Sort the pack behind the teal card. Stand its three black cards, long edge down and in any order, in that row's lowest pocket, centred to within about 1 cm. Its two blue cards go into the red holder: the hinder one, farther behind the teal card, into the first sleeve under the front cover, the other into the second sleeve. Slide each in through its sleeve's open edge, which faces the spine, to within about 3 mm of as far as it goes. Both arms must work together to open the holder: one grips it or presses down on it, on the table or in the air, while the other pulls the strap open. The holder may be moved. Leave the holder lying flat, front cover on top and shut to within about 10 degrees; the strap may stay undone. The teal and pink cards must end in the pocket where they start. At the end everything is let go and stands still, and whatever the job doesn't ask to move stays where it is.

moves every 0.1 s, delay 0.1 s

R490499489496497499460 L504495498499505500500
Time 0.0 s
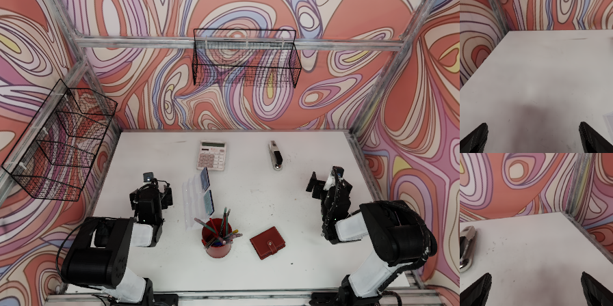C550 R595692382522520595597500477093 L430702372471542586596513526094

R480497477491493499460 L508490495498511500500
R472496467488490498463 L511484494498515500500
R470497464485489498484 L512482492497517501500
R470508463481490497492 L513488491495518501500
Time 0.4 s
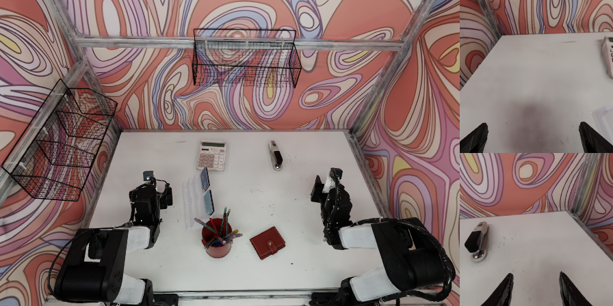C550 R589687376516523596599499484043 L432697371479541588598512518094

R471518461477490496500 L515492490494520501500
R472522458476490496500 L516491491494520501500
R476522458476491495500 L517488492494521501500
R477518459477492495500 L517484494496521501500
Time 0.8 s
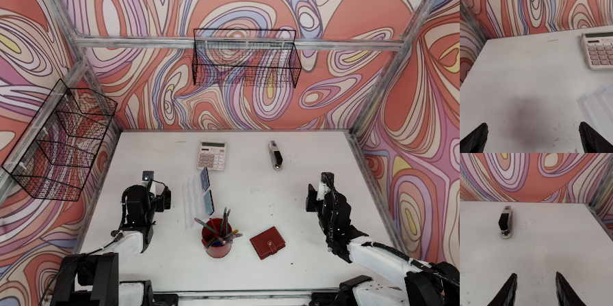C550 R578686365503536593600495499039 L435694368493546589599513501094

R477514461479493495500 L517481495497521501500
R477511461480493496500 L518482493496521501500
R479510461481494496500 L518483493496521500500
R480511461481494496500 L518482492497521500500
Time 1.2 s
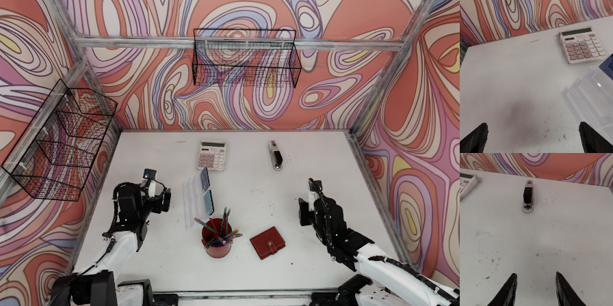C550 R567689353492552585599493513039 L439689366509549587598513482094

R480510461482495495500 L519484492497521500500
R483509463484495496500 L519484491497521500500
R483509464485496496500 L520483491498522500500
R484510464485496496500 L520483491498522500500
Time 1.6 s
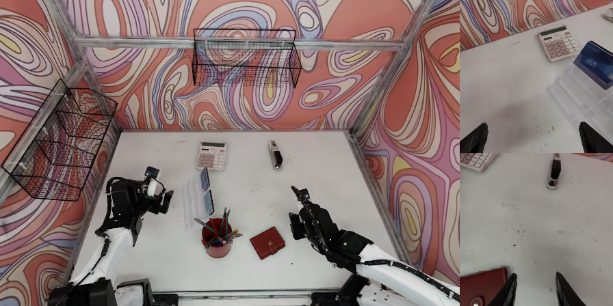C550 R558692341485566573596493526039 L443686364525553581593511464094

R484508468486496496500 L520484491499521500500
R484508468487496496500 L521486491498521500500
R482509467487496497500 L521488490498521500500
R481508469487495498500 L520490491498520500500
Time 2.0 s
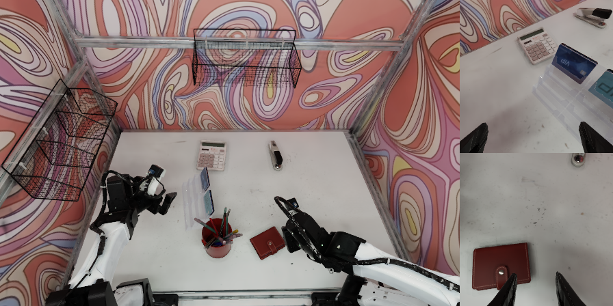C550 R551695331481576562593494536039 L449682361540554574584510447094

R480508468487495498500 L521492490497520499500
R478507467486494498500 L522492490497521499500
R478507468487494499500 L521492490498520499500
R487503479490497499500 L526493489498523499500
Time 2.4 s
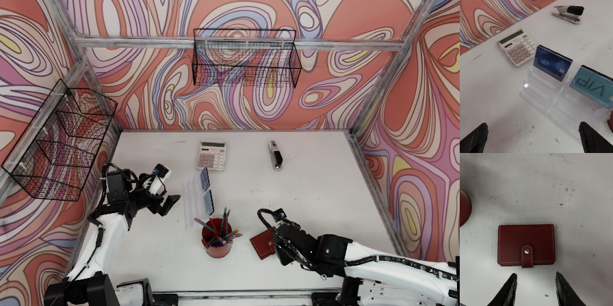C550 R543699321478584550589497545039 L453681359551557564574508433094

R496500489494500500500 L529494487497526499500
R500497495497502500500 L534495486496529498500
R500497497 L536495485496529498500
R500496498 L534496483496528498500
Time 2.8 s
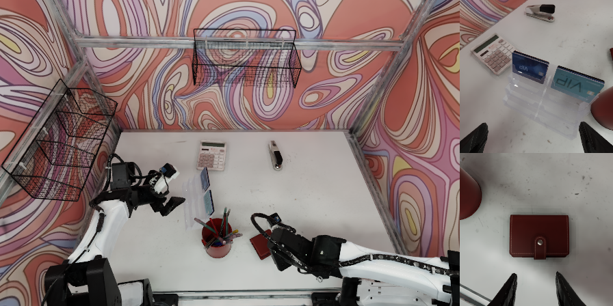C550 R541700317478587544589499546039 L461680358564560549557506418094

R500496499 L531496483497525497500
R500496499 L525495485497521497500
R500498499 L518495488498515497500
L515494490498513497500
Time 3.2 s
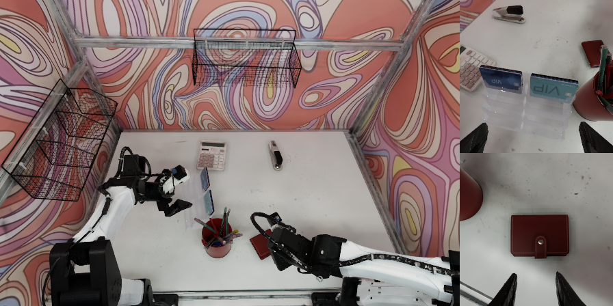C550 R541699317478587544589500545039 L468681355572562531538502407094

L514494491499511497500
L515494492498511497500
L515494492498511496500
L514494493498511496500
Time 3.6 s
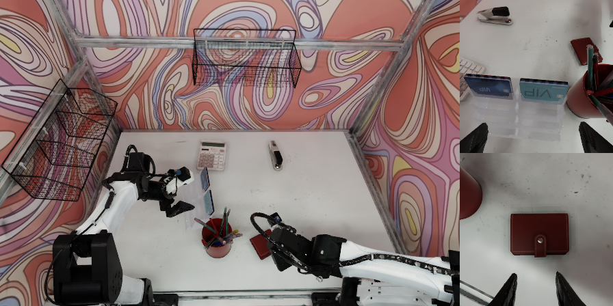C550 R541699317479587543589499545039 L471681353575562523529501404094

L514494493498511496500
L511494493498509496500
L509493494498506496500
L506493495499504496500
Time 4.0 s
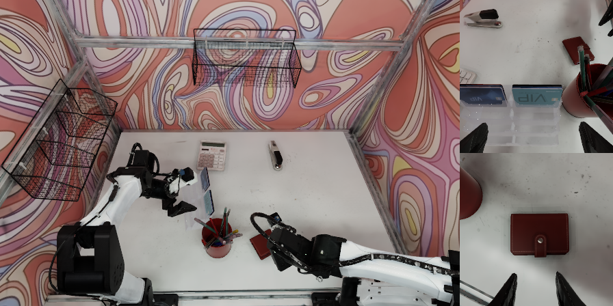C550 R541699317479587543589499545039 L474681352576563516521500402094

L506493496499503496500
L506493497499503496500
L506492497499502496500
L505494497499502497500
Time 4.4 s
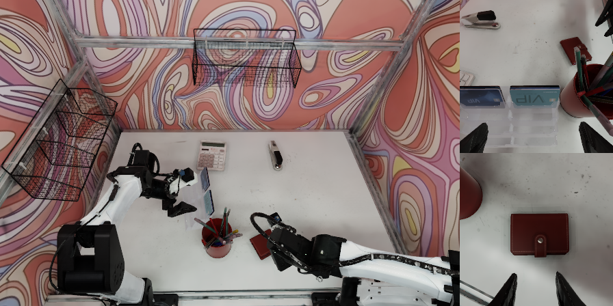C550 R541699317479587543589499545039 L474681351577562515519500402094

L503496498
L501498499
hold
hold
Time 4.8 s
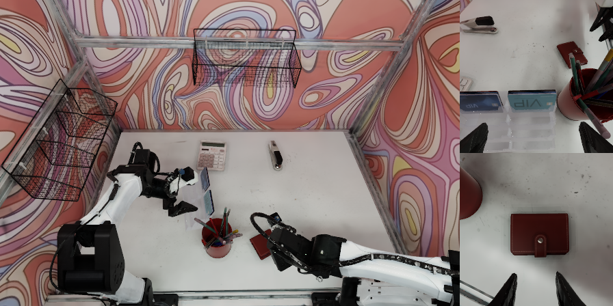C550 R541699317479587543589499545039 L475679351579560514518499402094

hold
hold
L508512503501499496500
L515521505503499492500
L516524504502499491500
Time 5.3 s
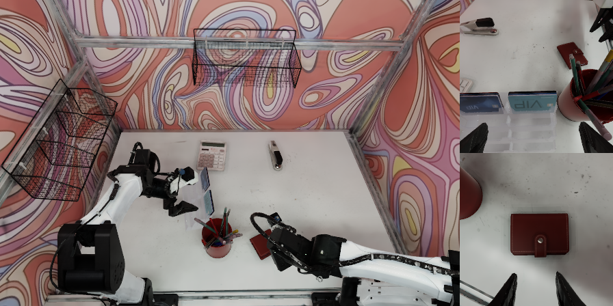C550 R541699317479587543589499545039 L477680351580559514517499401094

L515522507503498490500
L513515511505498491500
L513514510505498491500
L512512508504498492500
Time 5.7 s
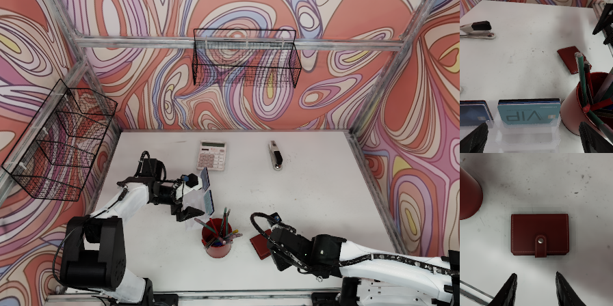C550 R541699317478587544589499545039 L481687351584552514517499402094

L510510507503498493500
L507507506503498495500
L507506505502498496500
L507506503
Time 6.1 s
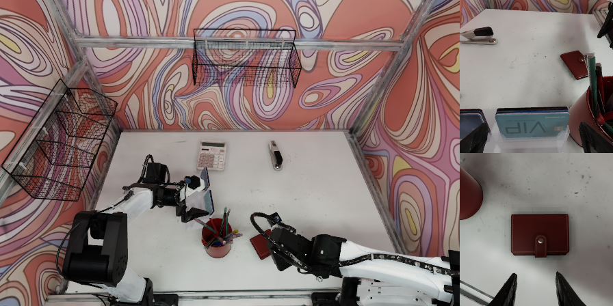C550 R541699317478587544589499545039 L484690353587546516518500402094

L507507502
L506506502
L504506501
L502506500
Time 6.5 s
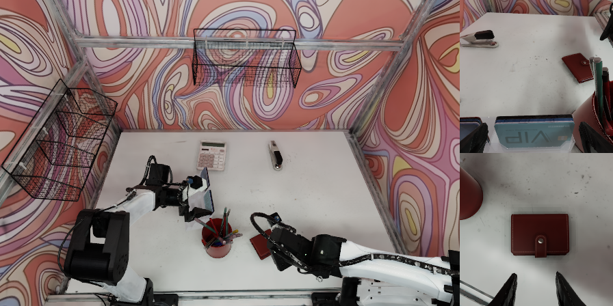C550 R541699317478587544589499545039 L486691354588544517518501402094

L501506499
L501507499
L501507499
L500507498
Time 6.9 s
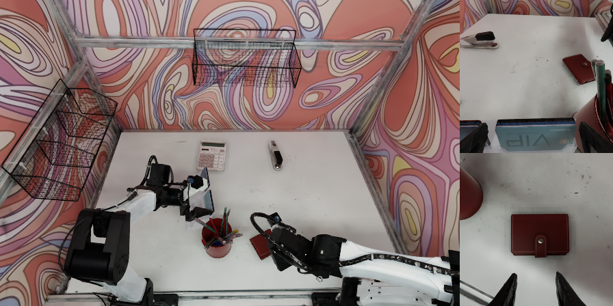C550 R541699317478587544589499545039 L487691354588544517518502402094

L500507498
L500506498
L500506498
L499505499
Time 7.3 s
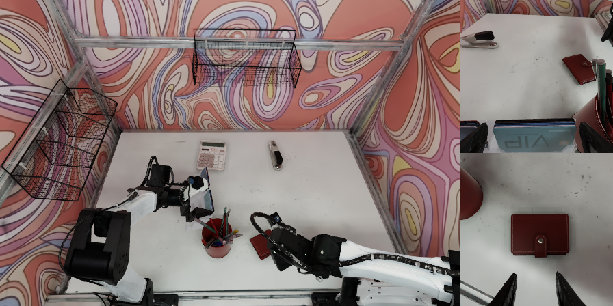C550 R541699317478587544589499545039 L487692354588544517518501402094

L499503500
L499502501
hold
hold
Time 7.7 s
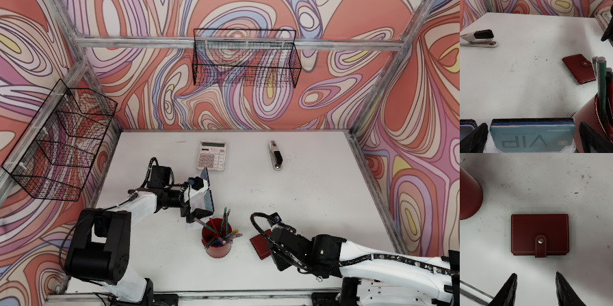C550 R541699317478587544589499545039 L487692354588544517519500402094

hold
L498500500
L496499500
L497499500
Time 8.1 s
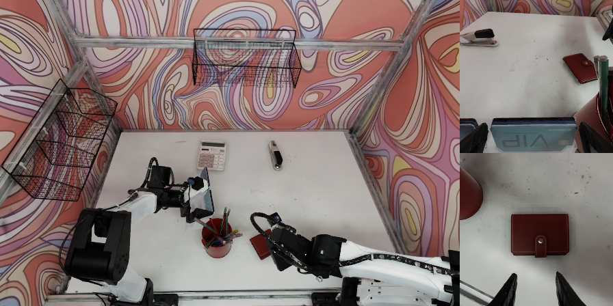C550 R541699317478587544589499545039 L487692354588544518519501402094

L499499499
L500499499
L500500500
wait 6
L499499500
L497498499
L498499499
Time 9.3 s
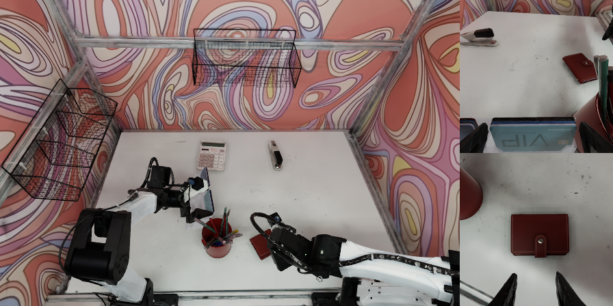C550 R541699317478587544589499545039 L487693354588544517519500402094

L499499500
L500498501
L500498501
L500498502
L501498502
L501498502
L501498502
L500498502
L500498502
L500498502
L500498502
L501499501
L500499501
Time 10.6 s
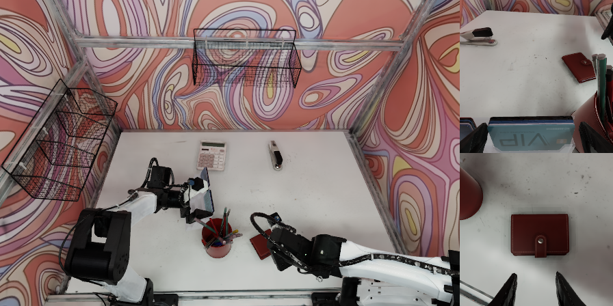C550 R541699317478587544589499545039 L487693353588544517519500402094

L500499501
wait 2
L499498500
L498497500
L499497500
L499498499
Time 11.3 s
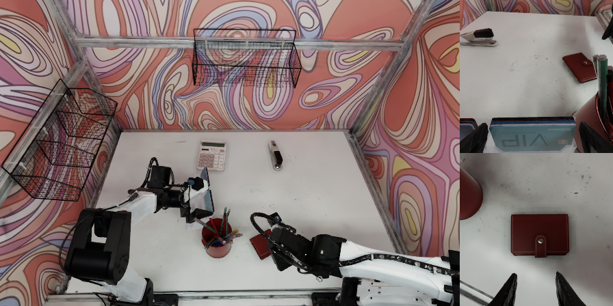C550 R541699317478587544589499545039 L487692354588544517519501402094

L500499499
hold
L500500499
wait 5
L500500499500500500488
L500500499500500500488
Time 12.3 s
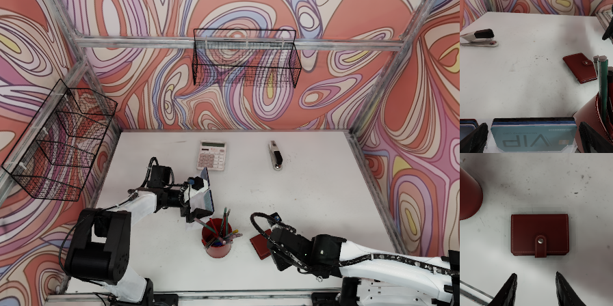C550 R541699317478587544589499545039 L487692354588544517519501402091

L500500499500500500493
hold
hold
hold
L500500499500500500507
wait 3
L503494500
L506487500
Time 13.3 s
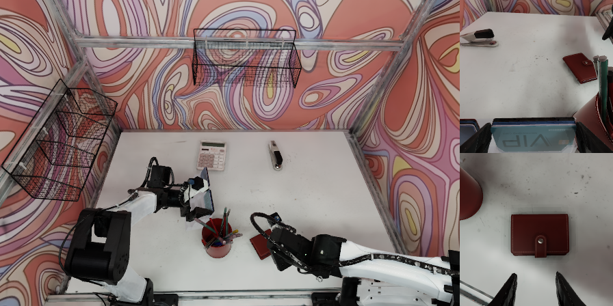C550 R541699317478587544589499545039 L487692354588544517519501402085

L505487501
L504489501
L502493502
L501496501
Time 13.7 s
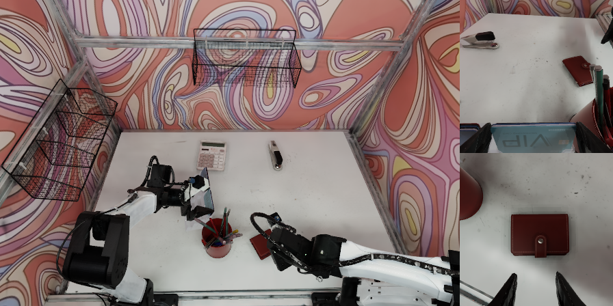C550 R541699317478587544589499545039 L488690354588544518520501402085

L501496502
L501496501
L501496502
L501497501
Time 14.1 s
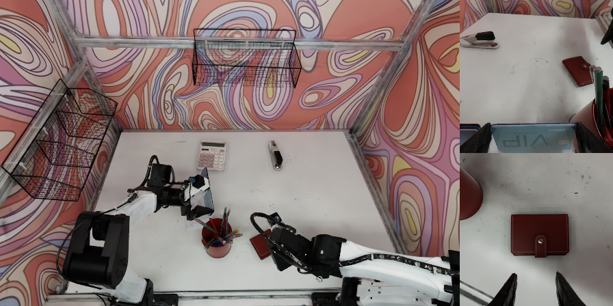C550 R541699317478587544589499545039 L488690354588544518520500402085

L501498501
hold
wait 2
L505488501
L509477502
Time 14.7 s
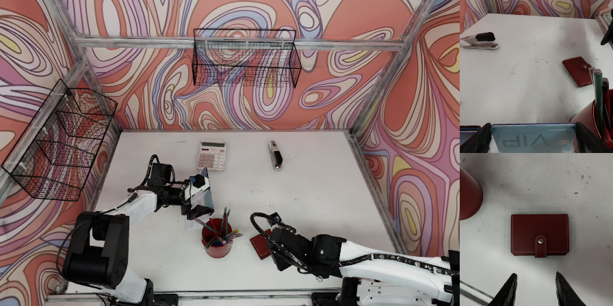C550 R541699317478587544589499545039 L488689354588544518519500402085

L507475502500500499500
L501480501499500497500
L492496498497500496500
L488505496496500495500
